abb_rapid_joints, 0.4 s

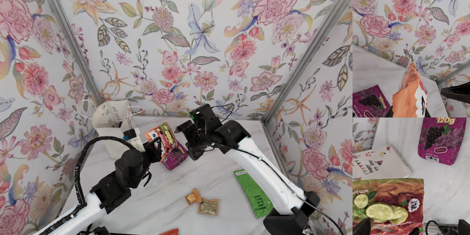R joints 41 104 118 -65 -8 90, 330 14 302, 38 52 -76, -58 -51 -63, 93. L joints -40 60 50 -1 -23 -44, 318 119 318, 94 -29 -16, -12 -76 63, 26. Camera -44 23 834, 69 3 -72, 5 -100 0
T_ROB_R: MoveAbsJ [41.0,104.1,118.4,-65.0,-8.0,89.6], vmax, fine, tool0;
T_ROB_R: g_MoveTo 92.7;
T_ROB_L: MoveAbsJ [-40.5,60.1,50.4,-0.6,-23.1,-44.3], vmax, fine, tool0;
T_ROB_L: g_MoveTo 26.2;

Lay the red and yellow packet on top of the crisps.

T_ROB_R: MoveAbsJ [46.2,98.4,112.9,-73.3,-7.6,79.4], vmax, fine, tool0;
T_ROB_R: g_MoveTo 93.8;
T_ROB_L: MoveAbsJ [-27.7,65.3,66.0,-19.5,-13.4,-34.8], vmax, fine, tool0;
T_ROB_L: g_MoveTo 23.5;
